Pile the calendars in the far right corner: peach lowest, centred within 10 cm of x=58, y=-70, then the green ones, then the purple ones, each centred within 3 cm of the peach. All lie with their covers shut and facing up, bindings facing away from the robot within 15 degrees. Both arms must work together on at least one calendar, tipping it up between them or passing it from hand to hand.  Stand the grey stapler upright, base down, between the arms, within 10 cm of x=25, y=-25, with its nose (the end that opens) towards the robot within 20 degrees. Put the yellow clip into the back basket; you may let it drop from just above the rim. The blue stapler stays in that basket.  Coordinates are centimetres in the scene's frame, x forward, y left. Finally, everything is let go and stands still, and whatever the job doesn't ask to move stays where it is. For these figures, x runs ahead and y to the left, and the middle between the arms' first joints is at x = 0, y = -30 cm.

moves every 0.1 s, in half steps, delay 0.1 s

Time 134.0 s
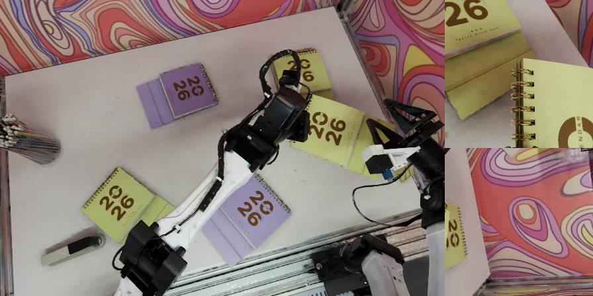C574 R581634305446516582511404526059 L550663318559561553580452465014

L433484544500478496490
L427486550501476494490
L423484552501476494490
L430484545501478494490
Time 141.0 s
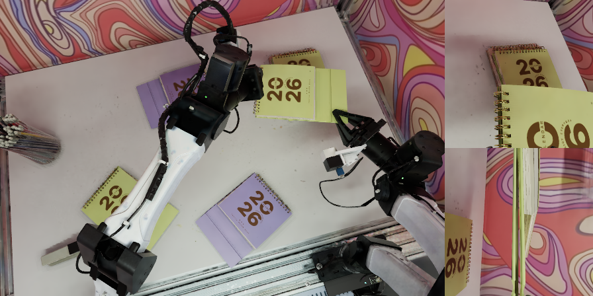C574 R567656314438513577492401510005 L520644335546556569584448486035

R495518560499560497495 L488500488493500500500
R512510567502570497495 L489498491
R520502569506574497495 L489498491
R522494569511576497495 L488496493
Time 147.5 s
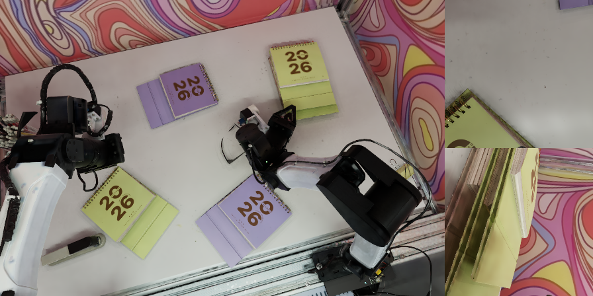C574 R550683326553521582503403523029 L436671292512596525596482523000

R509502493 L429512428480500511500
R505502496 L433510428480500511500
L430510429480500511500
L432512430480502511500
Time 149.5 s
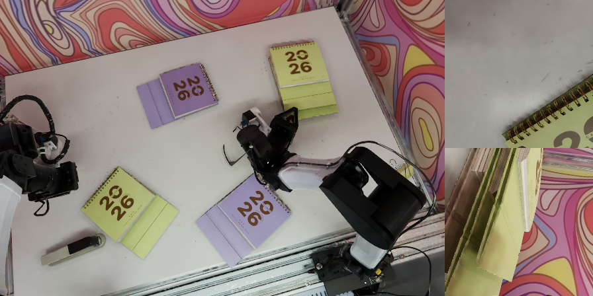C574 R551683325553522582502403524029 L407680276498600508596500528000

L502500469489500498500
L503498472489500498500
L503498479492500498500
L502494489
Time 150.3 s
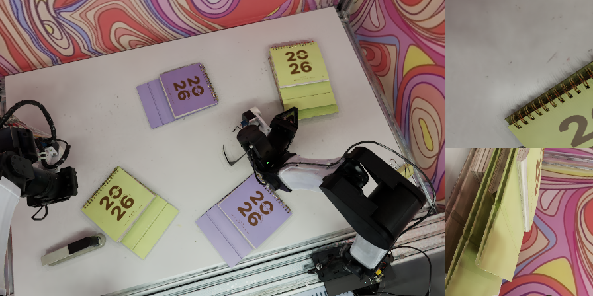C574 R551683325553522582502403524029 L407681271500600502596500528000

L500496504
L500496504
L500498504
L500498504
L500498504
L500498504
L500498504
R496492479 L498524508
R492486458 L497546512
R494486459 L498548511
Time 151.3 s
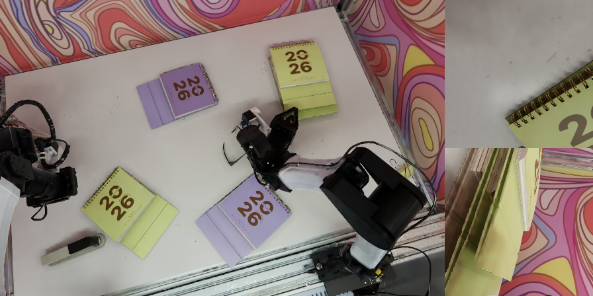C574 R551682324553521582503403523029 L407681272499600503596500528000

R498490452498500499505 L499560509
R507500453495502497505 L500566507
R508502451494504494500 L501572505
R505502459494502494500 L503564502494500499500
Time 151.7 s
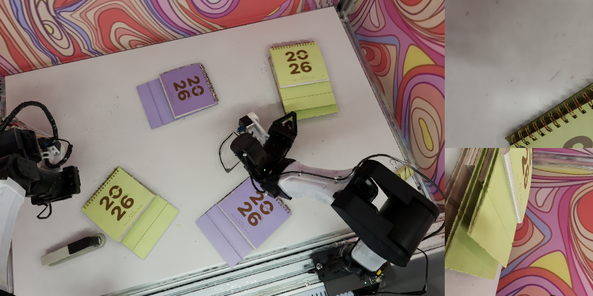C574 R549679318552521583505403522033 L406685273498600505596500528000

R509504473496502495500 L502556501
R508502486 L503550499
R507500492 L504550498
R506500494 L506550494494500499500
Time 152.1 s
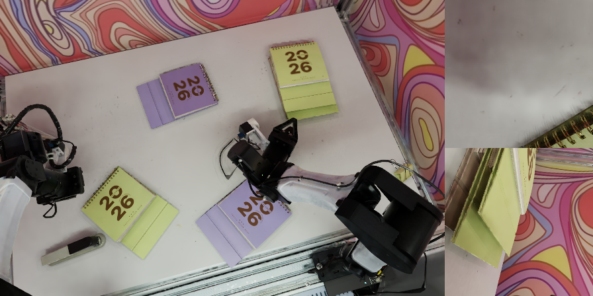C574 R549679315552522582504403523033 L406690274498600506596500528000

R504500493 L506550494492500498500
R504500493 L505550491492500498500
R503500495 L504548493492500498500
L505542491492500498500
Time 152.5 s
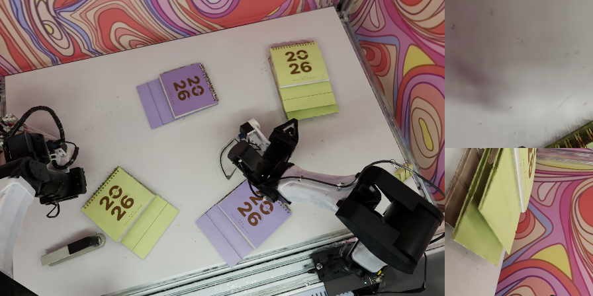C574 R549679314553522582503403524033 L406693275498600506596500528000

L507536492492500498500
L506532490492500498500
L507532488492500498500
L507532488492500498500
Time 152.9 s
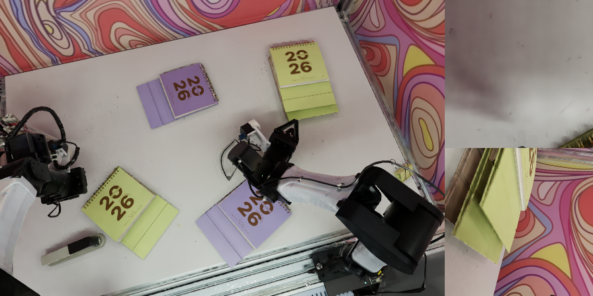C574 R550679314553522582503403524033 L406693275498600507596500528000

L507532488492500498500
L506526490492500498500
L503516495
L501506498
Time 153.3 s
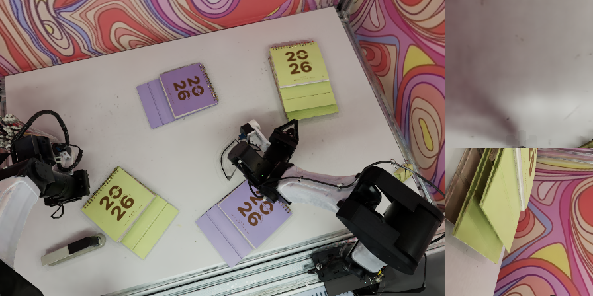C574 R550679314553522582503403524033 L406697274499600503596500528000

hold
hold
hold
L506500494
L513500489
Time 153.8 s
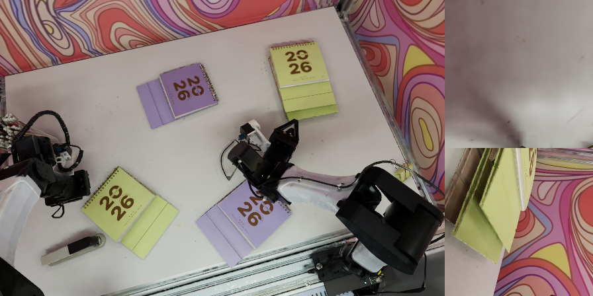C574 R550679314553522582503403524033 L406698273499600503596500528000

L520498486
L521492487
L526492483
L528492479
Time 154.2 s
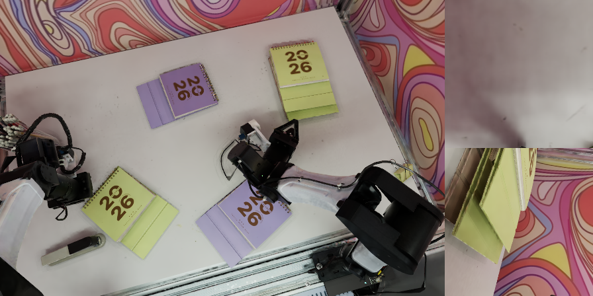C574 R550679314553522582503403524033 L407699272497600503596502529000

L529492478
L530492476
L534492474
L535492472
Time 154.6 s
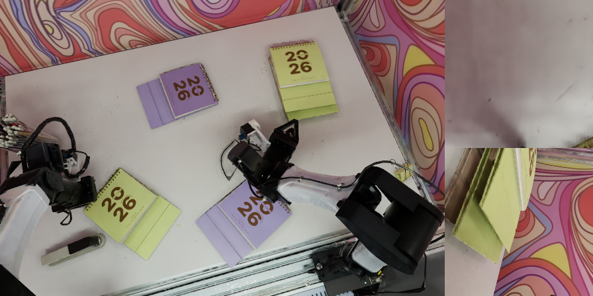C574 R550679314553522582503403524033 L410698270496600504596503529000

L536492470
L539492469
L539492469
L541492470
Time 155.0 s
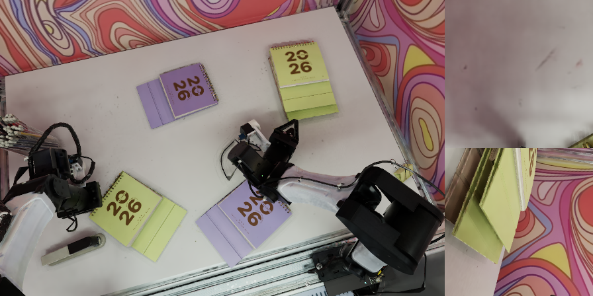C574 R550679314553522582503403524033 L414698266496600504596503529000

L540492472
L541492473
L532488482
L520484489501500494500
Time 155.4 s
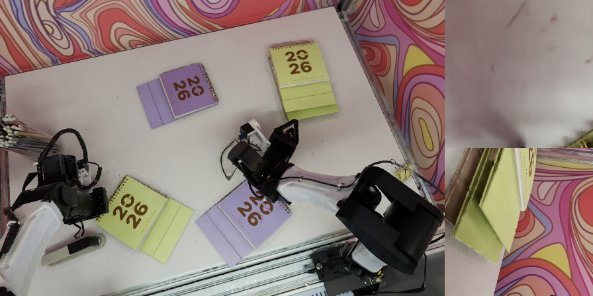C574 R550679314553522582503403524033 L418698263496600503596503529000

L503466499
L493448505
L496418507501502494500
L497396510505502496500
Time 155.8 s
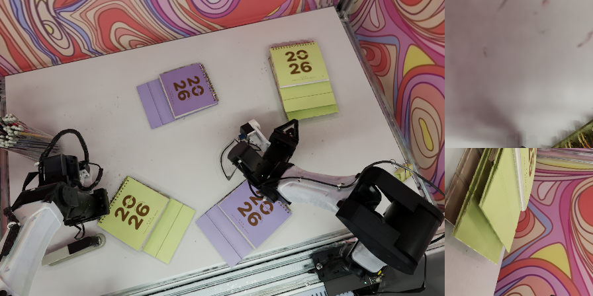C574 R550679314553522582503403524033 L418696262497600501596503529000

L501410503505502496500
R484490476500488500509 L509434501503512490514
R468478456501474503508 L512456503503522483512
R466476448501470503500 L514466508504526481509
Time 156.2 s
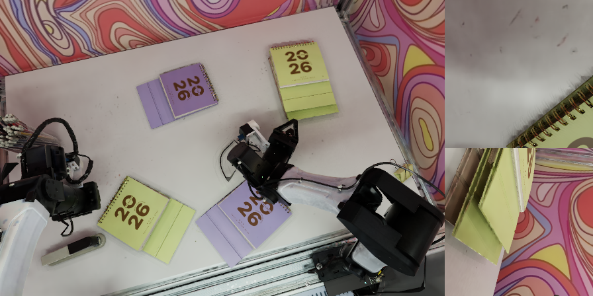C574 R548678313550521584503403523039 L418686264498600504596501527007

R463482444502466501508 L515468518506530478510
R459490443500464500508 L517474522507534476510
R465500449499466497505 L517480519506530478506
R460498446500464500509 L519480518507532476511
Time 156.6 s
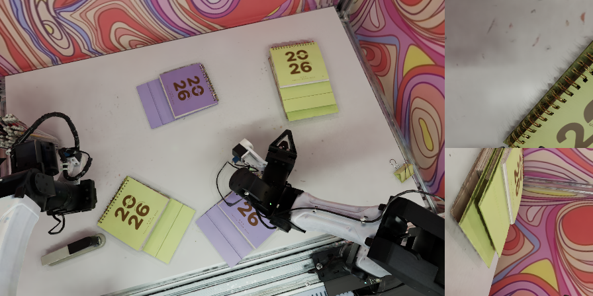C574 R542673302534519592500402521049 L419683267506600505599493515022

R455496443502462501508 L520476521508536475511
R459500451500466500500 L517476522507530476506
R456498449502464501500 L517476522508532475511
R453498445502460501500 L521476519509534473510
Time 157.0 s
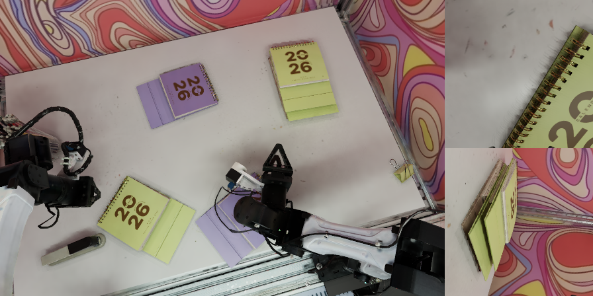C574 R535671293516517597496402518056 L421682270516599505599484501035

R462502450500466500500 L519478516510530476505
R455498446501462503500 L520478517510532476508
R451496441501460503500 L522476518511534474508
R459500448500464500500 L519476518510530476500
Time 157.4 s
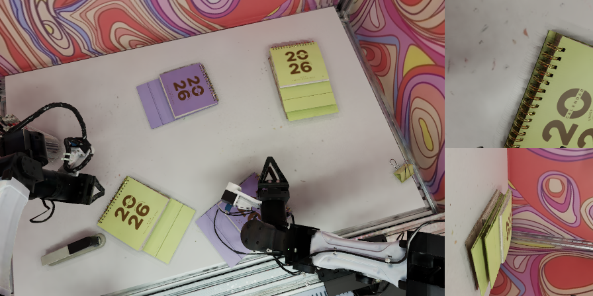C574 R530669284498515599494401515056 L422681272525597505596476487048

R456498444502462501500 L519478518511532474500
R454496440502460501500 L520476517510534471500
R461500447503464499500 L519478516509528473500
R456494441502460501500 L520478514510530471500
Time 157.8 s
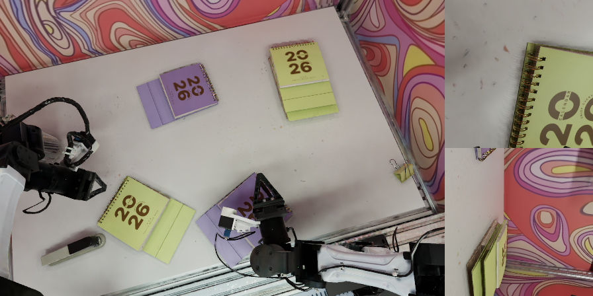C574 R523668275479513597491401511056 L423680276534594503591468472050

R453492438502458501500 L521478512512530468500
R457494442502462501500 L519478511513526470500
R456494441502460501500 L518480506509518477500
R461496444503462499500 L516478500507512483500
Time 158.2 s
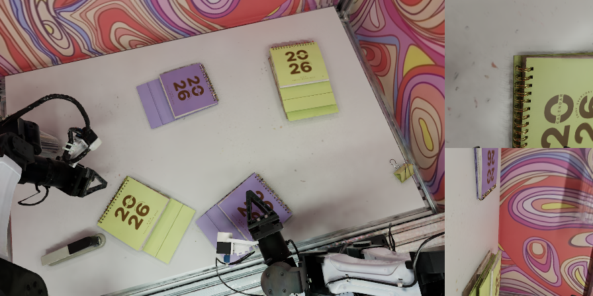C574 R517665266462511592491401508056 L424680278543590501583461461050

R460498442503462499500 L513478501505506487500
R470500459503472499500 L512480503504504489500
R475502467502474501500 L511480502504502489500
R478506471503476499500 L508484502503502490500
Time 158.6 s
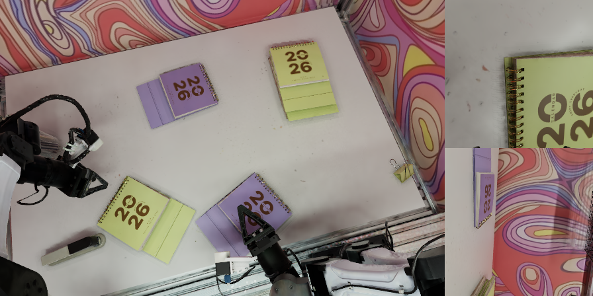C574 R512663258449509586491401505056 L426679278546589501580459457050

R477508468504476498500 L505492499501500494500
R477508468502478497500 L503496499
R481510473502480497500
R482510475502482497500
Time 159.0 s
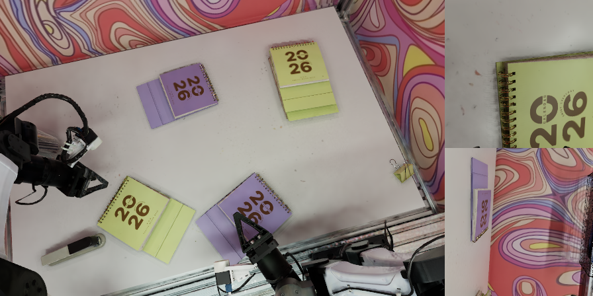C574 R510662254442507581491400503056 L426677278550587502578456456050

R484510476502482497500
R484512476502482497500
R484512479502482497500
R489514484502486497500
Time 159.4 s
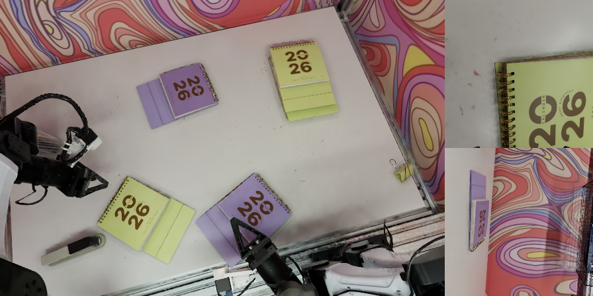C574 R508662252438506579492400501056 L427677278550587502578456456050

R491516488500488496500
R493516489500490496500
R493516491500490496500
R495516493500492496500
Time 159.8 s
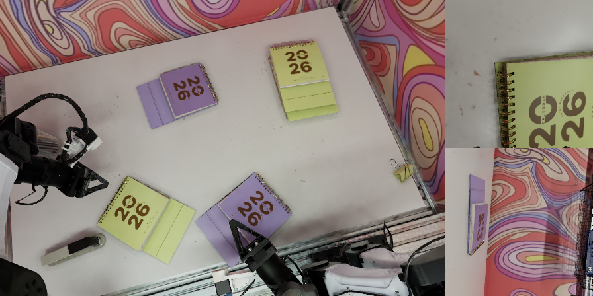C574 R508661251437506578492400501056 L427677278550587502578456456050

R495516493500492496500
R496514495500492496500
R496510495
R497504498
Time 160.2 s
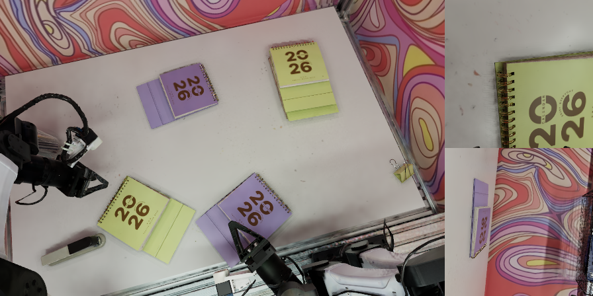C574 R507663250435507576490401500056 L427677278550587502578456456050

hold
hold
hold
hold
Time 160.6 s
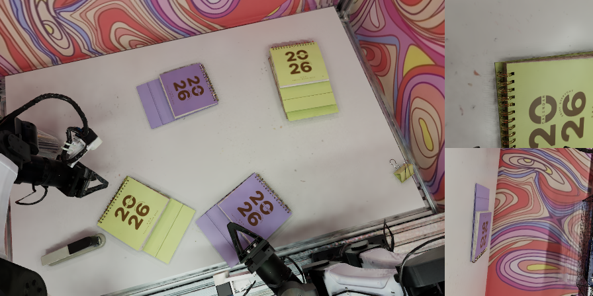C574 R507663250434507574490401500056 L427677278550587502578456456050

L511522502
L521542503500498500500
L531560502
L535562507502496501500
L529542514
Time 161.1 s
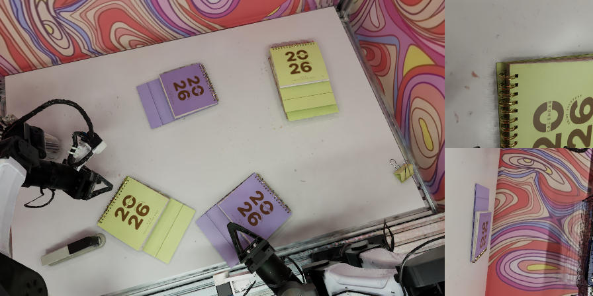C574 R507663250434507574490401500056 L428683276550587501579455459050

L520538517
L513536517
L516540509
L516536505
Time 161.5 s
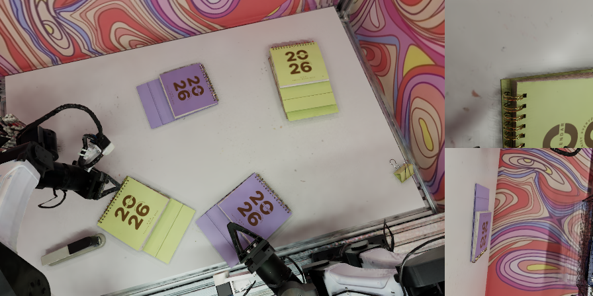C574 R507663250434507574490401500056 L430689278548587504581457460050

L516530505
L514526504
L515526502
L515526502
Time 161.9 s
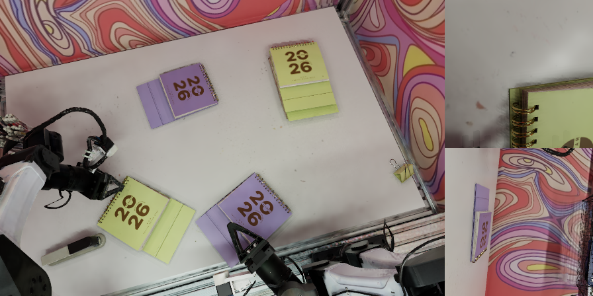C574 R507663250434507574490401500056 L431693278548588504581457460050

L513524501
L514524499
L514518499
L514518499
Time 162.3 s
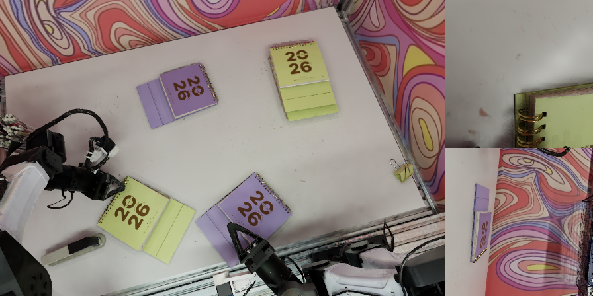C574 R507663250434507574490401500056 L431695278548588504581457460050

L515518497
L515518497
L515518497
L515518497
L515518497
L515518497
L515518497
L515518497
L515518497
L515518497
L515518497
L522518494499504497494
L527518490499504497494
L532520489499504497490
L537520485498504496493
L539520481496506495489
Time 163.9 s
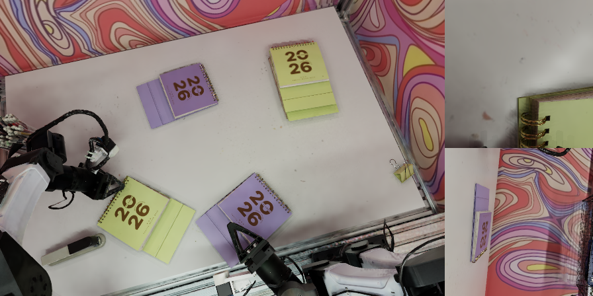C574 R507663250434507574490401500056 L431696279547588507582459459040

L538520478494506494492
L535520479493506496490
L532520477493504496494
L532520477491504495491
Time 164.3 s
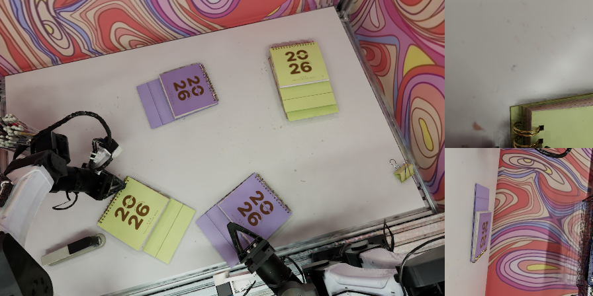C574 R507663250434507574490401500056 L433696279548588508581459458026

L528522477490504497493
L528520477490506497488
L524522479491506499492
L524522479491506499493
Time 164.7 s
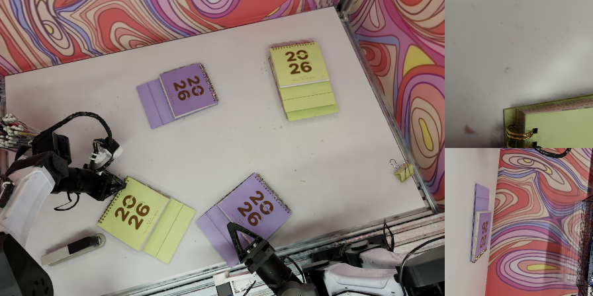C574 R507663250434507574490401500056 L434696279549587508581458459018

L519522479493508500493
L518522481493508500494
L516520481492508502484
L513518482492508502490
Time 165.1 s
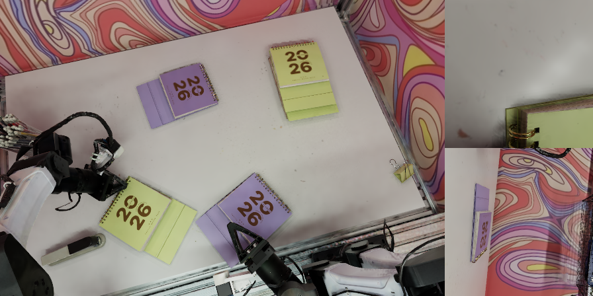C574 R507663250434507574490401500056 L435696279550586508581457460016

L507512483492506502486
L505506484492506502486
L505492484492506502486
L505480484492506502490
L505444484492506502490
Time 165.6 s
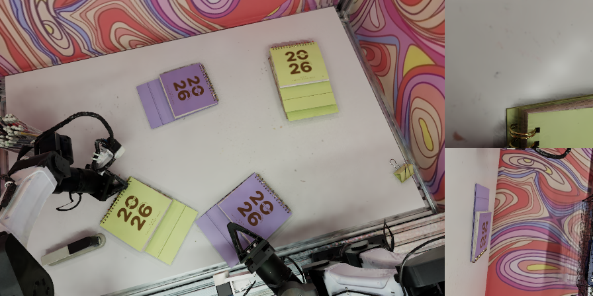C574 R507663250434507574490401500056 L435696278550586507580457459015

L503410488495506501490
L503370495
L506342494
L532360505500488496490
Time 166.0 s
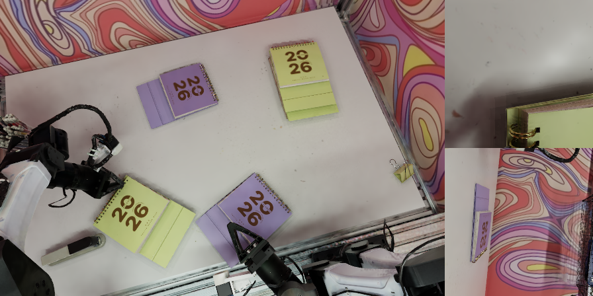C574 R507663250434507574490401500056 L434688279548588504581457459015

L557392513498474492490
L559434507493474489490
L558448516494468487490
L549448524499464486490
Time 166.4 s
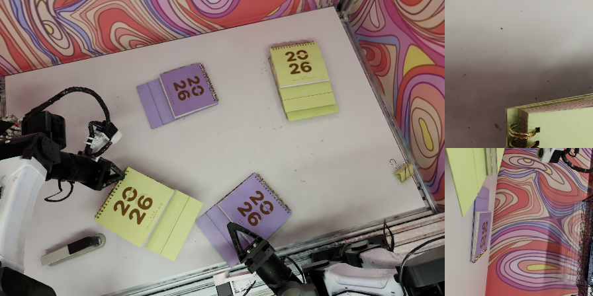C574 R507663250434507574490401500056 L440676281547588506583457465015

L548444533504464486490
L539444528508472486490
L539446525508476486490
L532450524508478486490
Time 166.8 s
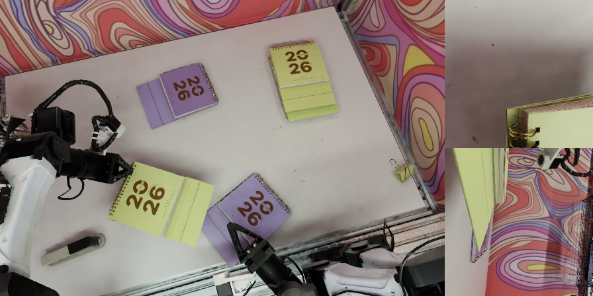C574 R507663250434507574490401500056 L444675284547588510587455479015

L533450522510480487490
L533450522510482487490
L531450518512484488490
L531450518512486488490
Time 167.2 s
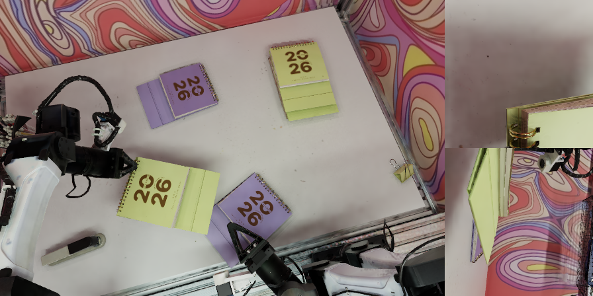C574 R507663250434507574490401500056 L447674287547587513588454488015

L529452517512486488490
L528452516512488488490
L523454511512492488490
L518454508512496488490
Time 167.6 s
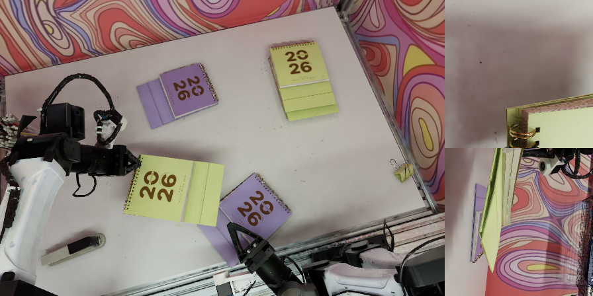C574 R507663250434507574490401500056 L449673288547587515588453494015

L517456507513498489490
L518456506513500489490
L518456506513500489490
L518456506513500489490
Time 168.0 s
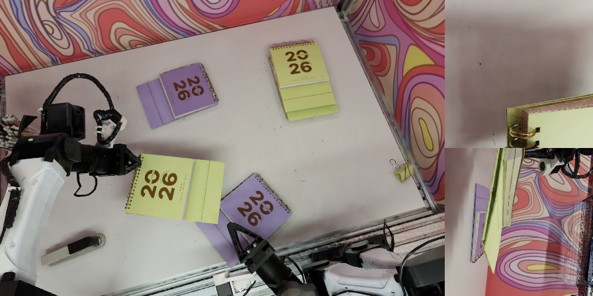C574 R507663250434507574490401500056 L449673288547587516588453495015

L515460506512500491490
L511474504507500495490
L505490503
hold
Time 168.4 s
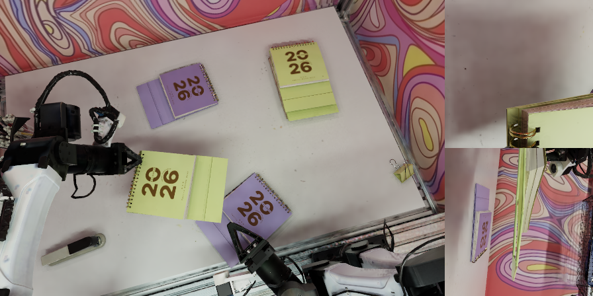C574 R507663250434507574490401500056 L451667289551584520586450493015

L498500503
L498502503
L498502503
L498502503
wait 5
R478500501498504503500
R456502504495508509500
R444498516494508510500
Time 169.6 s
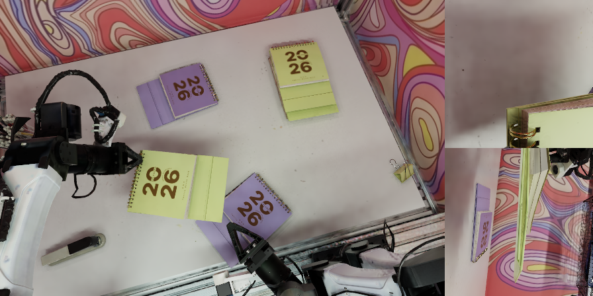C574 R506665250434508575488401500056 L452667289551584521586450493015

R443488529494506515500
R451480541493502517500
R451484541495500513500
R461484523496496511475
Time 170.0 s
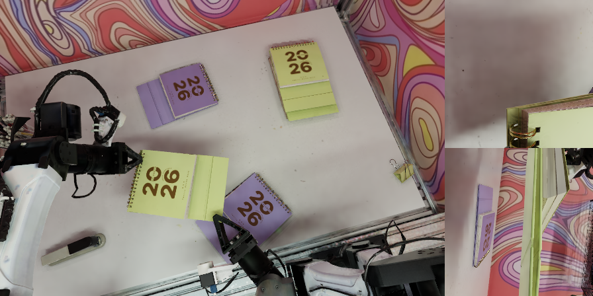C574 R499666255437509577488401502056 L452667289551584521586450493015

R472484509498496511475
R482484499498496511488
R487484499499498509500
R488484500499500509500
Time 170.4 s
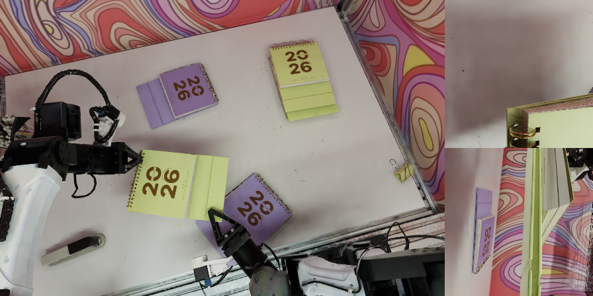C574 R496666257437509577489401503032 L452667289551584521586450493015

R490484501499500509500
R490486501499500509478
R495490501500500504478
R497496501499500502488
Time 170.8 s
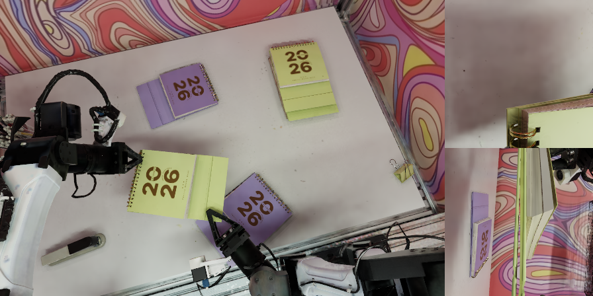C574 R495665257436507577492400503017 L451667289550584521586450493015

hold
hold
hold
R498498499500500500490 L500500500500500500508
R500498500500500500490
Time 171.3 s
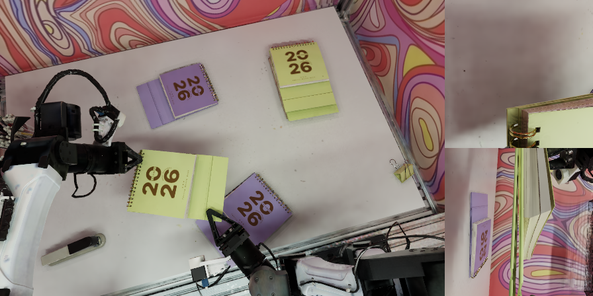C574 R495665257436507577493400503008 L451667289551584521586450493015

R498496499500500500494
R498496499500500500494
R498496499500500500494
L495502497498500499514
L492502498498500499512
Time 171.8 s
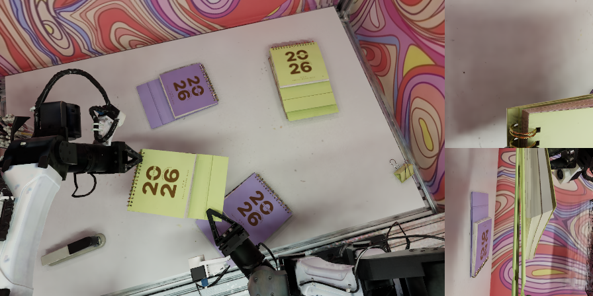C574 R495665257437508577492400503006 L451667289551584521586450493017

L489502498498500499516
R502492501 L489502498498502499509
R502488501500500507494 L485478498500502500505
R502488501500500507494 L479452497
